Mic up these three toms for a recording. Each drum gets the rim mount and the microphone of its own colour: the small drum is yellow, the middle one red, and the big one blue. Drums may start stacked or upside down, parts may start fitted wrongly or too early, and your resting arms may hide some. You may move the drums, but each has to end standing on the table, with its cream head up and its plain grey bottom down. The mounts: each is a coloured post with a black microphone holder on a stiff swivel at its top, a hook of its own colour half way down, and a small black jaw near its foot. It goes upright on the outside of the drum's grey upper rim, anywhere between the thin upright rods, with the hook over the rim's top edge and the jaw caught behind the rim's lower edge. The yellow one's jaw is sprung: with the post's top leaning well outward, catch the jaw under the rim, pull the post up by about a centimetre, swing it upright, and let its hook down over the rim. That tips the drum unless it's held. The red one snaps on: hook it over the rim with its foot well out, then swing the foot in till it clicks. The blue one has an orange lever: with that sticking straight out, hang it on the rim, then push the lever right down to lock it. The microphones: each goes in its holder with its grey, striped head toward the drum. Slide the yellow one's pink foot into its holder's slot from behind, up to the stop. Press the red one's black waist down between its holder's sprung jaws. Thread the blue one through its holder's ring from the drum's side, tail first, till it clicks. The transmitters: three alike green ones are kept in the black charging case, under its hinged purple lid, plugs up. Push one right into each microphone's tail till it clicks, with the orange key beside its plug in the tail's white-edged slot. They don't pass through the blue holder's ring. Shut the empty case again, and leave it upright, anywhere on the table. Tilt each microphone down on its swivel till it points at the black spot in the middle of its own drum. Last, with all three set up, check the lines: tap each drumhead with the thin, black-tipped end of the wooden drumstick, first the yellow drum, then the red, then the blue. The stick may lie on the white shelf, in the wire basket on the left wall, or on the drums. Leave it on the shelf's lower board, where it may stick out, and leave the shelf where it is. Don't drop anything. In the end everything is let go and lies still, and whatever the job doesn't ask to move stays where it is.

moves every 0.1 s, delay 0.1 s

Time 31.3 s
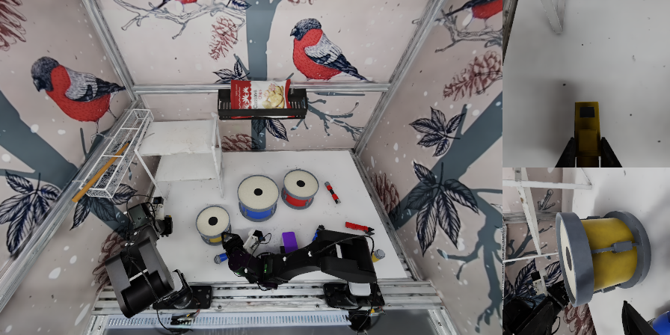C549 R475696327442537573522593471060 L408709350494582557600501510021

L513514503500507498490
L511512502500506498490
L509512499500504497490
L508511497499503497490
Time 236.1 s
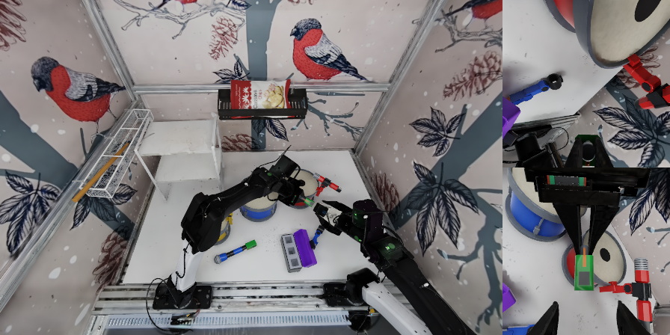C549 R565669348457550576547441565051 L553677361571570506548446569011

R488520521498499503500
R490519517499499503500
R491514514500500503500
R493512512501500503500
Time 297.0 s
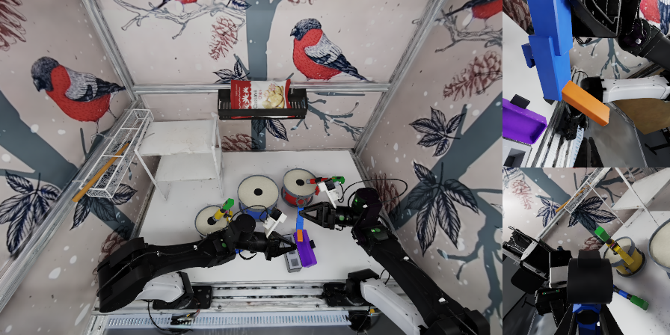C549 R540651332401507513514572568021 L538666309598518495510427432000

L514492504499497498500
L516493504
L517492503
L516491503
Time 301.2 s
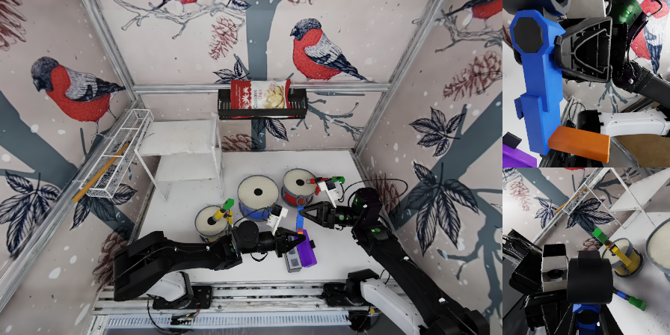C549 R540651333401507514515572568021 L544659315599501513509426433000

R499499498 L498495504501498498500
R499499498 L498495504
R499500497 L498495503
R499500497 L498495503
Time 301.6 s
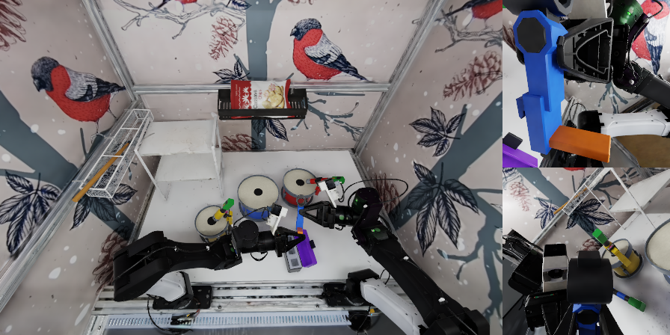C549 R540651333401507515515572568021 L544659315599501513510426433000

R499500497 L498495502
R499500497 L499495502
R499500497 L490498498
R499500497 L482501494
R499501496 L471495498502502502513
R499501497 L467489502503507506513
R500501498 L474483511503513509527
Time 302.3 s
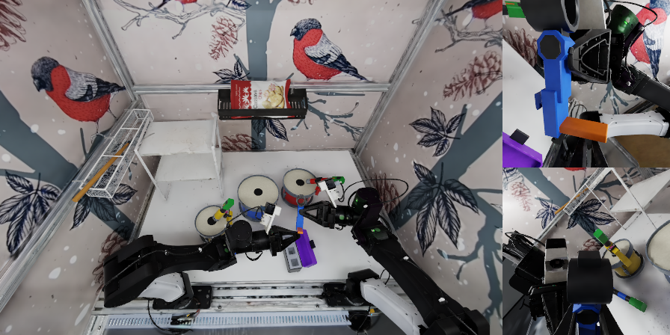C549 R540651332401506513514572568021 L536656319598501517512427433012

L485480513504519511520
R501500504 L501505498499526518510
R501499506501504500490 L505529495493531523516
R501499506501504500490 L505540497489534524516
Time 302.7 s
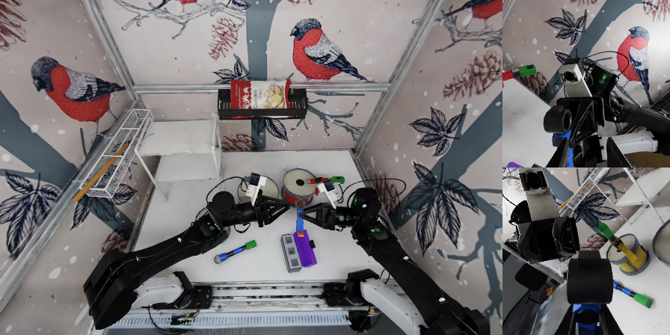C549 R540651331401507510512573567021 L529636332599496516509436424039

R501499506501504500490 L504540497487532522509
R501499505501503500490 L502537493486532516500
R501498504 L502536486486532512500
R501498503 L501536487485530510500
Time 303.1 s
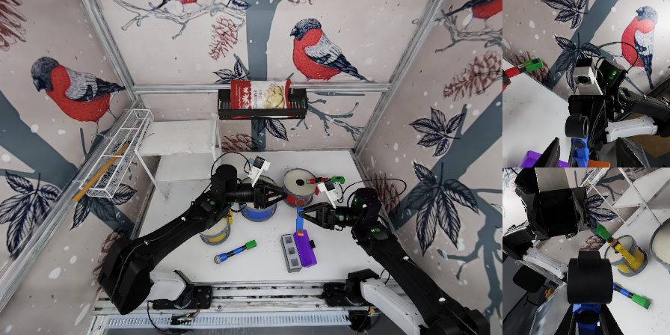C549 R540651332401507512513573567021 L527636342600507501505435424047

R501499502 L502533487485527509500
L502530483486525507500
L503528478487522506500
L505529478486520505500
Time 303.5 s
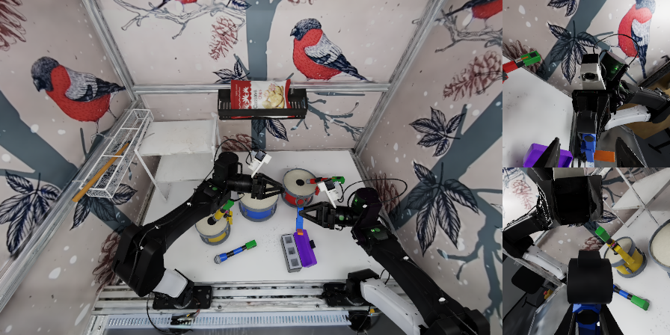C549 R540651332401507512513572568021 L526637346599509491499434425047

L508530479486519505500
L509530483485518504500
L510529485486518504500
L509527485486518503500
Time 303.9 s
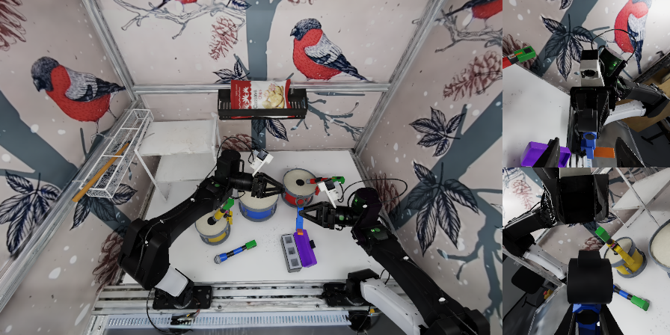C549 R540651332401507512513572568021 L527639347598509485495432427047

L509524484487517503500
L506523481487516503500
L505523480488515504500
L505523479488514504500
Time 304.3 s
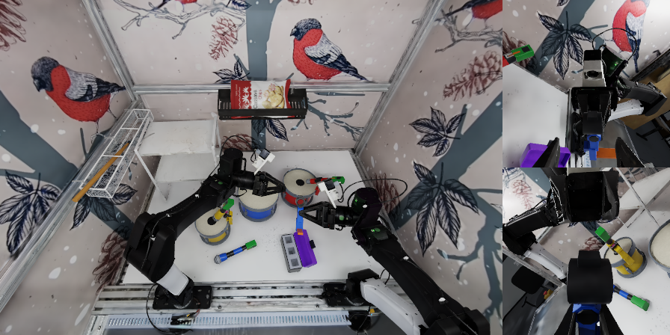C549 R540651332401507512513572568021 L528639348598507482492432428047

L505523480488514504500
L505525480487513505500
L505526480487513505500
L504523481488512505500
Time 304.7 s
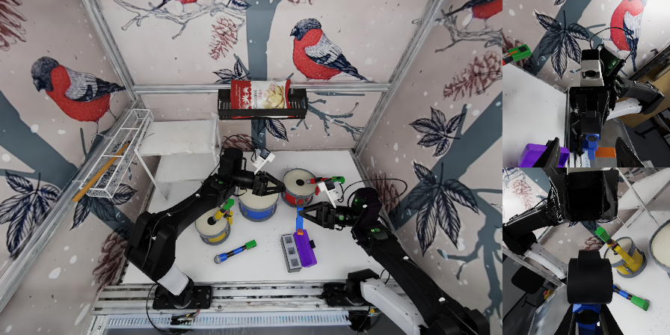C549 R540651332401507512513572568021 L529641348598507479490430429047

L502517482490510504500
L500511484493508503500
L499506489496505501500
L498505495498502501500
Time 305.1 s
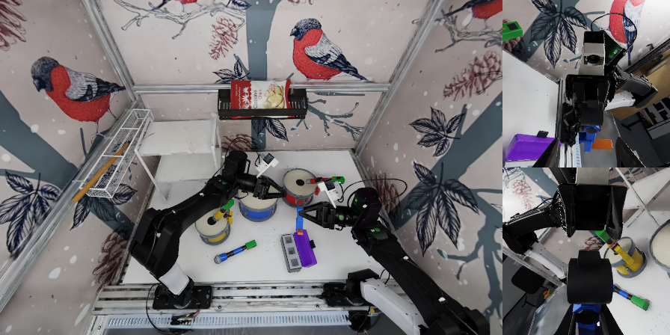C549 R540651332401507512513572568021 L530644344595508471487424436047

L499504498
L499503499
L500502500
hold
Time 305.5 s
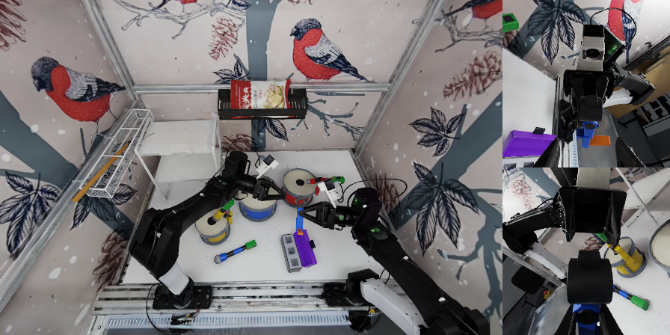C549 R540651332401507512513572568021 L529645344595508470487423437047

hold
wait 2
L509500496
L517501493
L523502491
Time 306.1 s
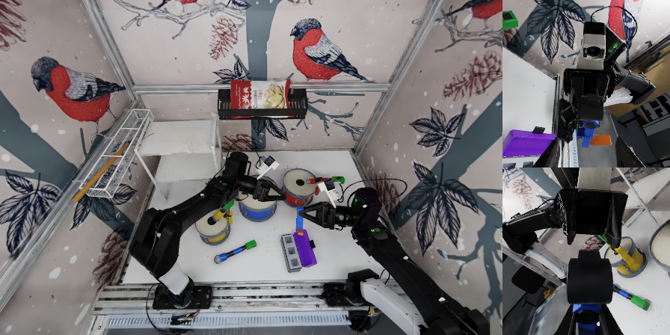C549 R540651332401507512513572568021 L531646342595509469486424437047

L523501494
L520502499501497500500
L517503503501496500500
L514502504501496500500
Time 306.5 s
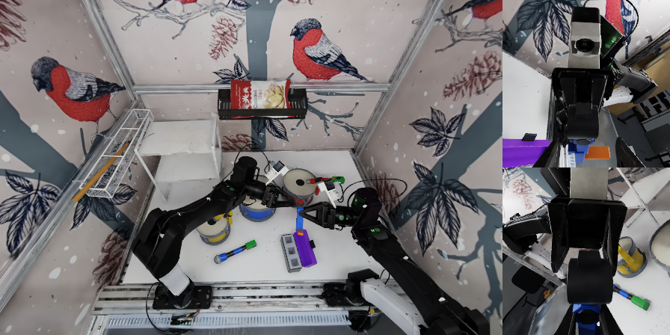C549 R540651332401507512513572568021 L537646337594509467485424437047

L513500505501496499500
L511499505501497499500
L511499505500497499500
L511499505500497499500
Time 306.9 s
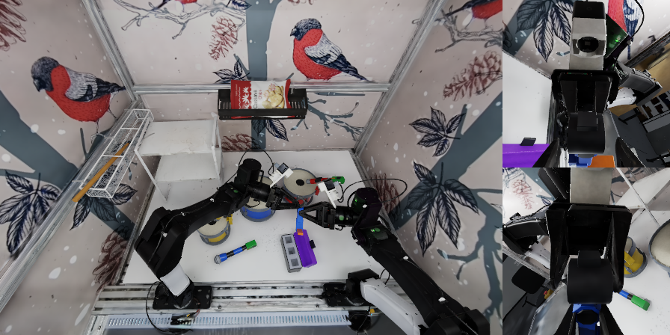C549 R540651332401507512513572568021 L540647337594509467486424436047

L511497505501497499500
L509497506501497499500
L506496507501497499500
L505495508501497499500
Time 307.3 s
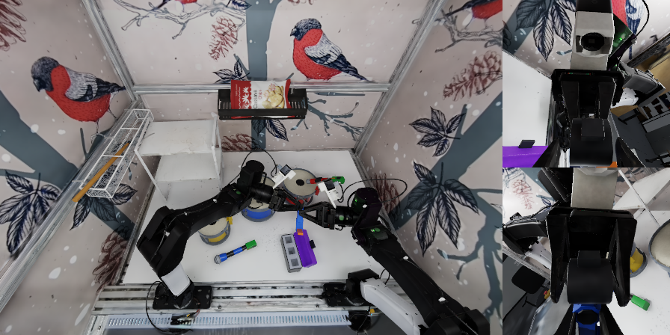C549 R540651332401507512513572568021 L542648336594510467486424437047

L504494507501497498500
L504493507501497498460
L504494507501497498460
L504495506501498499472
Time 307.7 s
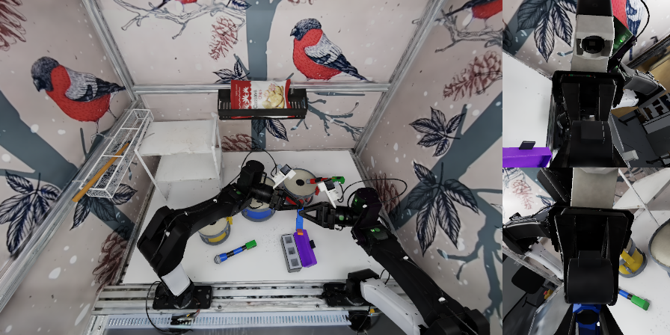C549 R540651332401507512514573567021 L542648336594509468486424437026

L503495506501498499475
L503495505501498499475
L502495504501498499475
L502495504
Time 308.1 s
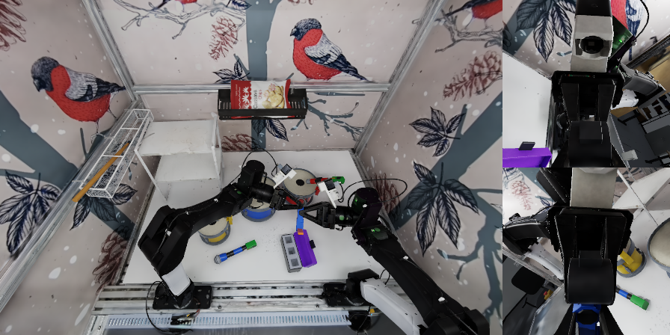C549 R540651332401507513514573567021 L542648336594509468486424437026

L502495504
L502495504
L501495504
L501495503502498499490
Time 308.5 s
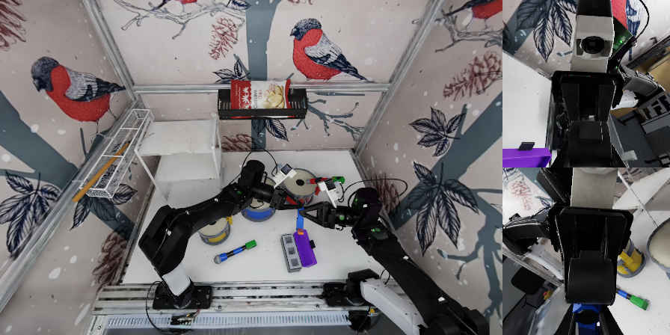C549 R541651333401507513514573567021 L543648337594509468486423437026

L501495503502498499490
L501496503502498499490
L501496503502498499490
R499499499500500500524 L501496503502498499490
R499499499500500500524 L501496503502498499490
R499500498500499500520 L500496502
L497502494500503500490
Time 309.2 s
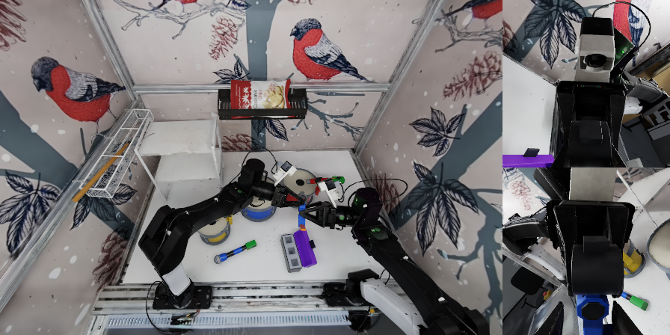C549 R540651333401507513514572568043 L544646340596509473489425435026

L496504493499504501490
L496504493499504501490
L496504493499504501490
L497504493499504501490
R511499498 L497504494499503501490
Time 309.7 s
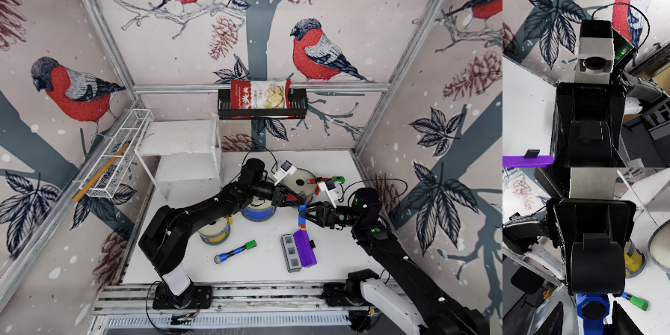C549 R540651332401507513513572568043 L544646339596509472488426434026

R522498497 L497504495
R534505498499504496500 L494507496500497502490
R538509498498506493500 L491509496501493502490
R526508495498503494500 L492507497502493502490
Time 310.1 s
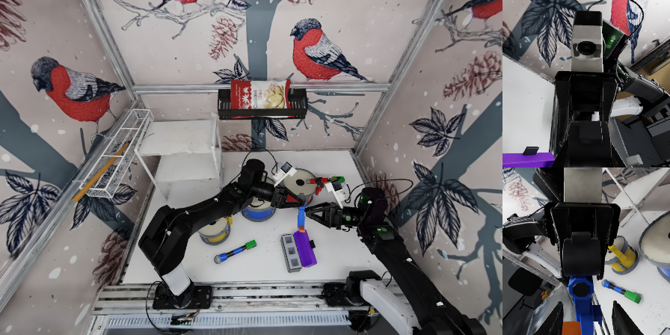C549 R549652334402510519520571568043 L542649337595510471489425435026

R514521498495504491500 L491505502506486502490
R506535504491508488500 L490506505509480503490
R502538517492512484500 L488512507510476504490
R500539527493515482500 L490512512512475505490
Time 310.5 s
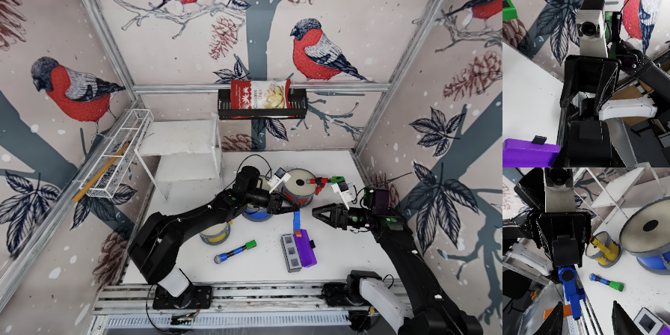C549 R552659335405521523531571563043 L538652336598515484500428431026

R500532529494514485500 L494509515510479504490
R500529537495515486482 L495509518510480504490
R499528542496516486482 L494510518509480504490
R496528545497516486490 L493510516509480504490
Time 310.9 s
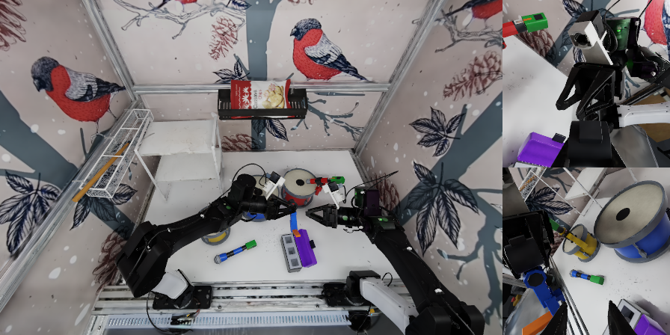C549 R551667340411535528545570556031 L537656338598520500514434427026

R495525548498516487483 L492507517510480504490
R494522551499517488484 L493504519511479504490
R494517553500517488492 L492504521511479504490
R491511555503516489490 L492505524512477505490
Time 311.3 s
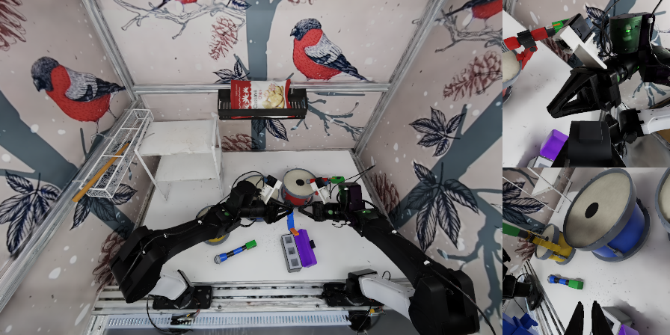C549 R546680351421551533561566543010 L535660341595526519532441425026

R489505558505515490490 L490507527513475506490
R493499546506512494500 L492502523511479504490
R494498539506510496500 L491500526512478504490
R494497534506508498500 L491498529514476505490
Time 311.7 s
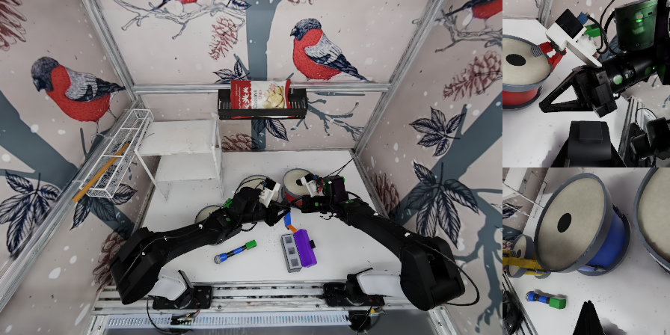C549 R543685361429559539570560538000 L533665345587532537549451428026

R494495529506506499500 L492499532515474506490
R496492523506505500500 L493501535516473507490
R500488518506505501500 L494503539515472508490
R500487516506504501500 L495502541516471509490
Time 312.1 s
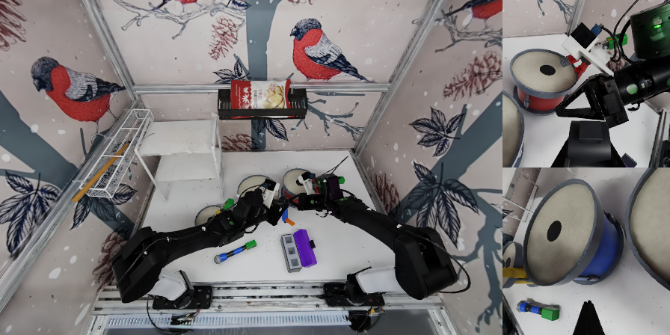C549 R541687365431560540572559536000 L531669351574536557567465434026

R500487515506504501500 L498494542517470508490
R499488514505503501500 L500484543518471506490
R499489512505503501500 L499478534515477502490
R499493508503502501500 L498478531514479501490
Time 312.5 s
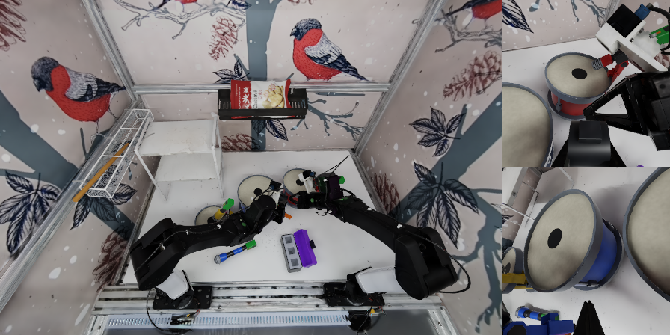C549 R541684367432558544573558537000 L532673360556537574583483447026

R500498504 L499480528513480501490
L503483527512482501490
L502485523510484500490
L500486519509486499490
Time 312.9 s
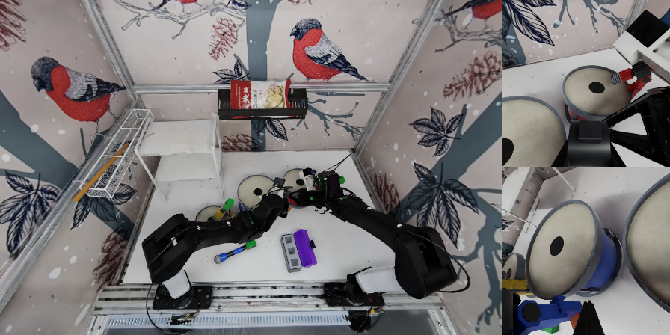C549 R541684368432557546573558536000 L533673366543534583590492456026

L501486517508488499490
L503487516508489498490
L504489515507489498490
L504490514507489498490
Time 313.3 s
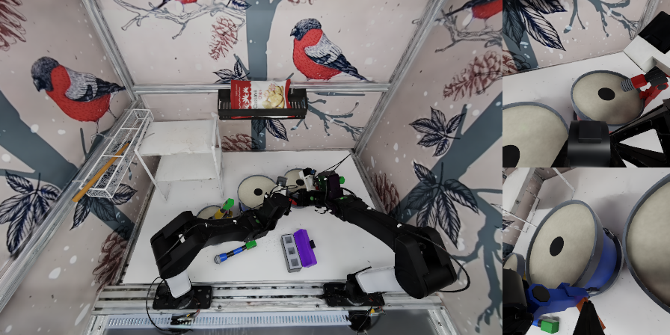C549 R541684369432557546573558537000 L533673368537532587592496462026

L503489512506491498490
L501487509505493497490
L500486508505494496490
L500487507504494495490
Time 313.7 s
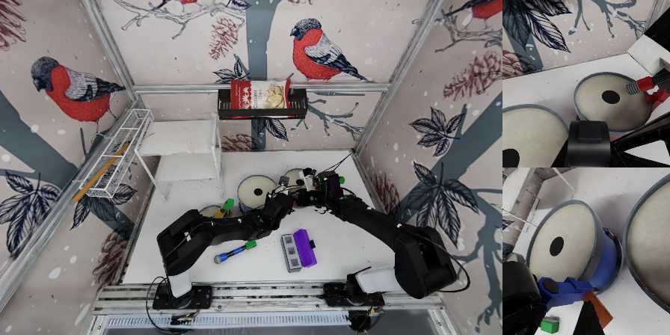C549 R541684369432557546573558537000 L534674370533531589594499465026

L500487507504494495490
L500487506504495495490
L501489505504496496490
L500494503502497497490
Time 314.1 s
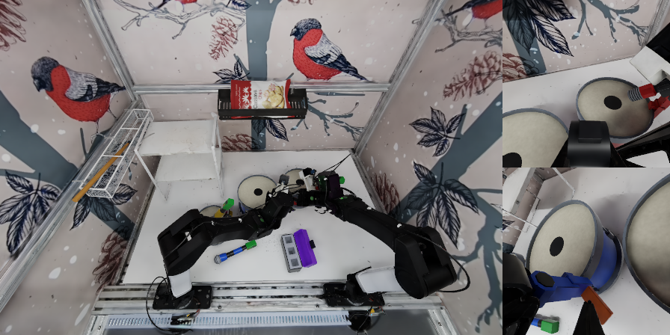C549 R541684369432557546573558537000 L534671371531528591595498468026

L501498501
hold
hold
hold
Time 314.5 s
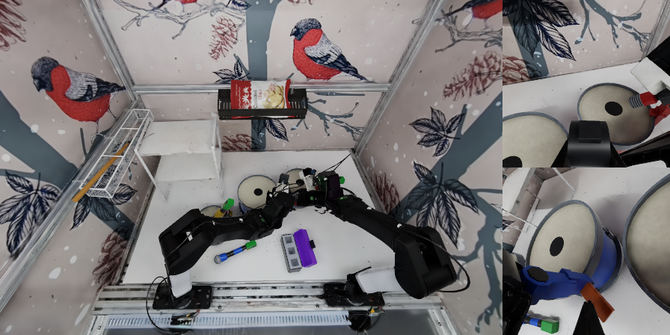C549 R541684369432557546573558537000 L534670372530526592595497470026

hold
R500505500 L498504501
R500509499 L497506501499501499490
R500513499 L495509502
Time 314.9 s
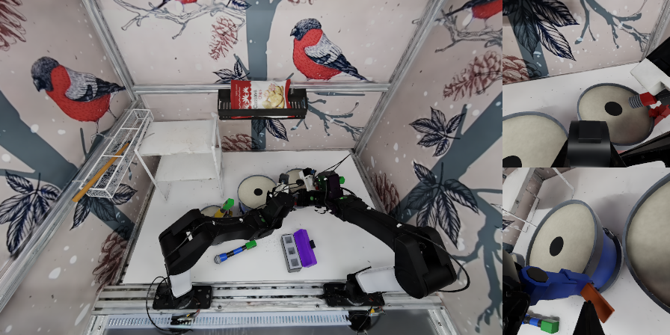C549 R541684369432558545573558536000 L534670372530526592595496470026

R500515499 L493513502498501499490
R501519498 L492517500497502500490
R501521497 L490521501497502501490
R501516496 L491519501497501501490
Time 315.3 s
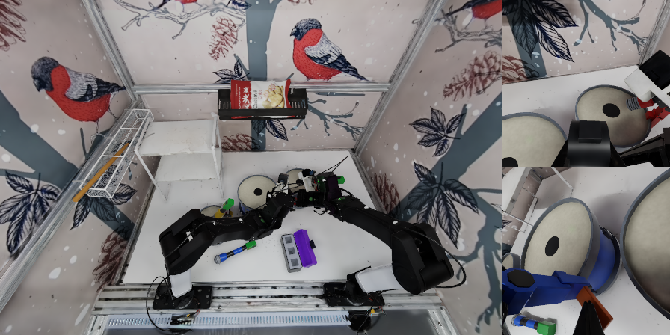C549 R541688369432558546573558536000 L534671372531525592595494469026

R501510496 L493514501
R501507496 L495510500
R501507496 L495513500
R501508495 L495517500
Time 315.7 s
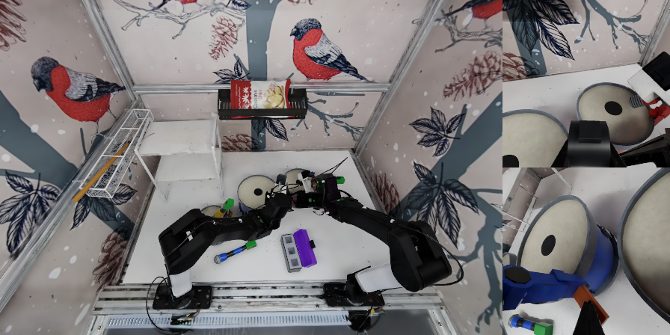C549 R541688370432557546573558537000 L533671372531525592595493470026

R502509495 L495520500498501502490
R502508495 L495522499498501502490
R501504497 L495521499498501502490
L495519499
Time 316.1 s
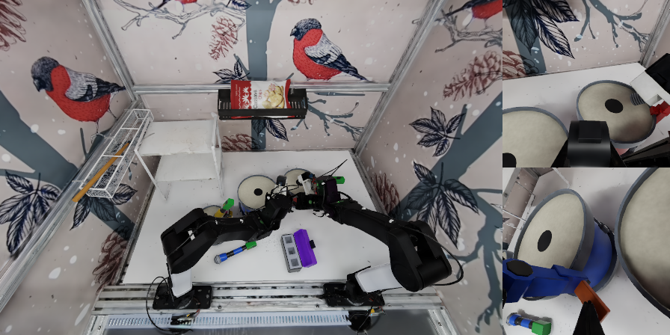C549 R541691368432558545573558536000 L533674372531526591595493470026

L495516499
L495514499
L495513499498501502490
L495513499498501502490
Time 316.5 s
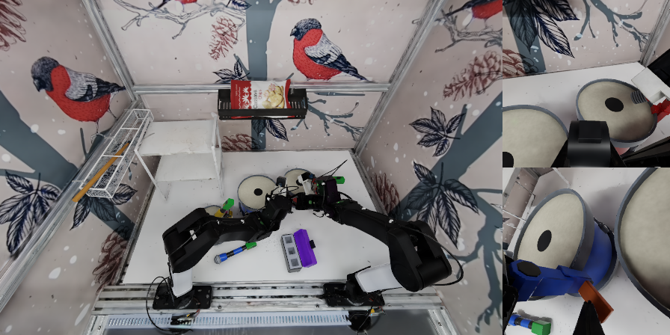C549 R541690368432557546573558536000 L534675372531525592595493470026

L494514499498501503490
L494514499498501503490
L495513499498501503490
L495513499497501504490
